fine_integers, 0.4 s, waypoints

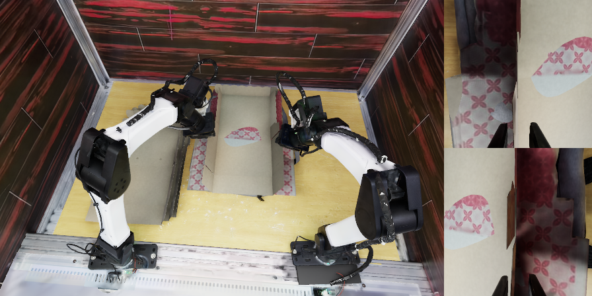R 335 -197 130, 43 35 -84, -7 -91 -41, 20. L 361 42 142, 19 -38 -91, -8 -93 37, 17. Camera -173 2 889, 54 0 -84, -2 -100 -1
33522,-19704,12969,-26716,2192,-5796,1969,36069,4191,14159,27423,-611,2922,1709

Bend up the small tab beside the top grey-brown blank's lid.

31848,-20930,16291,-26553,2765,-5745,2110,35204,5586,17570,27468,-361,2925,1734
